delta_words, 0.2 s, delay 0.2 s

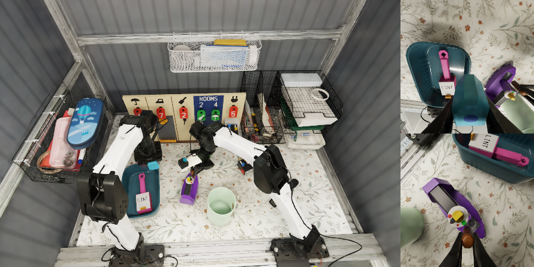R -43 805 410, -43 83 -34, -58 4 82, 15. L -210 735 420, 1 100 -1, 97 -1 24, 42. Camera 900, -1 79 61, 100 2 0

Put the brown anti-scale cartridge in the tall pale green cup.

R right 55 up 88 near 19 tipleft 1 close 15 L right 0 close 42
